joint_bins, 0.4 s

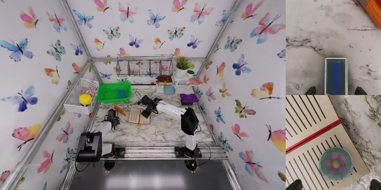R joints 48 114 94 -52 4 -9, 314 21 111, 26 19 -94, 81 -58 11, 81. L joints 0 74 25 -13 -7 -14, 263 326 25, 47 13 -87, 26 -97 0, 49. Camera -124 59 888, 64 0 -77, 0 -100 0

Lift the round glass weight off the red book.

128 134 122 141 128 128 214 128 128 128 128 128 128 133
